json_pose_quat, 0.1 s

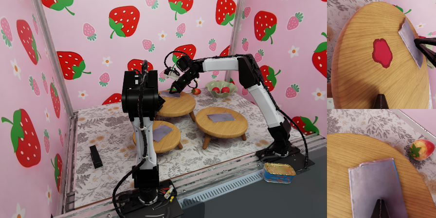R 512 2 139, 47 47 -75, 70 -71 -1, 0. L 395 125 132, 67 -51 -54, 3 -71 71, 0. Camera -410 397 612, 81 -30 -51, -35 -94 -1
{"right": {"position": [0.512, 0.002, 0.139], "rotation": [0.137, -0.865, -0.356, -0.325], "gripper": 0.000}, "left": {"position": [0.395, 0.125, 0.132], "rotation": [0.351, 0.863, 0.152, 0.329], "gripper": 0.000}}

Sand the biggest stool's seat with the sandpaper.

{"right": {"position": [0.518, 0.002, 0.135], "rotation": [0.137, -0.865, -0.353, -0.331]}, "left": {"position": [0.386, 0.129, 0.112], "rotation": [0.331, 0.879, 0.163, 0.302]}}
